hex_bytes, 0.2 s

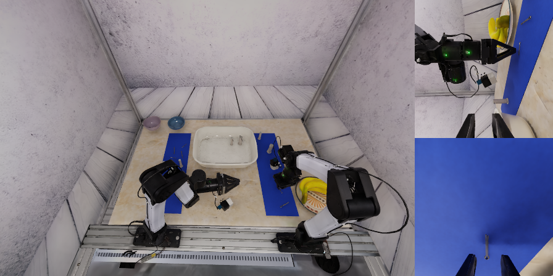R 340 828 387, 0 100 -2, 95 0 30, 22. L 106 737 367, 99 4 13, -4 100 -2, 16. Camera 862, -3 76 65, 100 4 0

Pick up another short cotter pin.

7F37F2867800800800BEC800800800800800800D5B
